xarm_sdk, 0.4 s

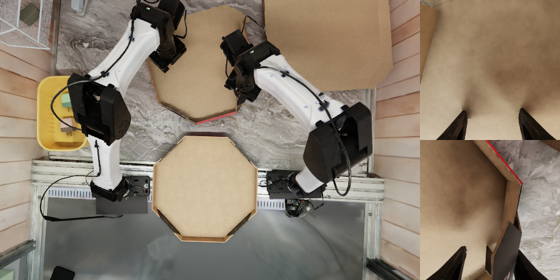R 316 -120 40, -2 -1 -100, -52 -85 2, 56. L 432 116 15, 2 1 -100, 71 -70 0, 59. Camera 139 -13 739, 2 0 -100, -3 -100 0
right.set_servo_cartesian([315.8, -120.4, 40.4, 178.8, 0.4, -31.4])
right.set_gripper_position(509)
left.set_servo_cartesian([431.7, 116.0, 15.1, 180.0, -1.2, 45.5])
left.set_gripper_position(536)

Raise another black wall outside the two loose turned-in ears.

right.set_servo_cartesian([317.7, -118.9, 40.4, 179.5, 0.3, -30.9])
right.set_gripper_position(507)
left.set_servo_cartesian([428.7, 112.1, 1.1, 180.7, 0.2, 45.0])
left.set_gripper_position(548)
